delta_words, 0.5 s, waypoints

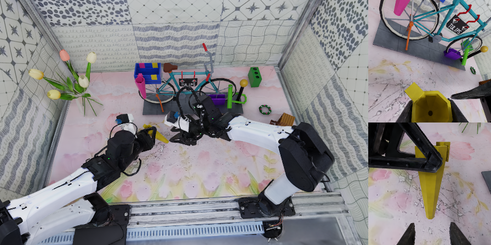R -47 716 372, -81 59 4, 8 4 100, 36. L -134 691 375, 37 43 82, 80 -60 -5, 36. Camera 858, -1 86 51, 100 1 0

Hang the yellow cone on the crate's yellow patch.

R left 35 down 31 near 1 tipnear 1 tipleft 1 close 1 L close 36
